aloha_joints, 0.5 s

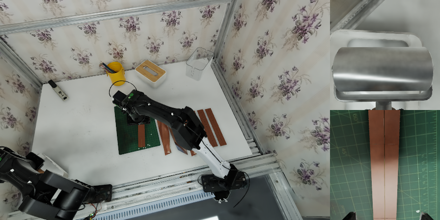R joints 51 137 123 -73 5 51, 312 63 73, 13 -1 -99, 0 -100 1, 57. L joints 62 64 43 -49 3 7, 118 510 112, 22 29 -93, 81 -58 1, 22. Camera -96 -36 877, 50 -3 -86, -9 -100 -1
[1.087, 1.109, 0.757, -0.850, 0.061, 0.127, 0.25, 0.889, 2.396, 2.152, -1.266, 0.094, 0.896, 0.64]

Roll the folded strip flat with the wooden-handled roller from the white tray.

[1.174, 1.044, 0.757, -0.792, 0.135, 0.249, 0.00, 0.891, 2.400, 2.159, -1.264, 0.092, 0.900, 0.66]
